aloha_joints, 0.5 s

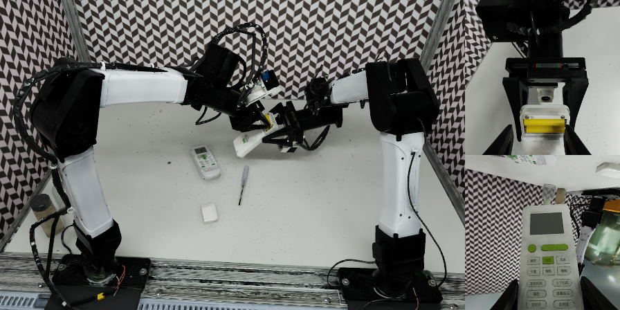R joints 15 116 79 -40 -80 90, 332 -40 162, -23 96 -17, -94 -26 -22, 55. L joints -40 92 71 -16 18 32, 326 -34 209, 37 -72 -59, -93 -27 -25, 47. Camera -393 4 707, 75 4 -66, 5 -100 0
[-0.696, 1.613, 1.237, -0.281, 0.306, 0.556, 0.50, 0.254, 2.018, 1.372, -0.695, -1.398, 1.569, 0.58]

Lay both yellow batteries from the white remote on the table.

[-0.702, 1.633, 1.224, -0.269, 0.310, 0.536, 0.50, 0.254, 2.018, 1.372, -0.695, -1.398, 1.569, 0.14]
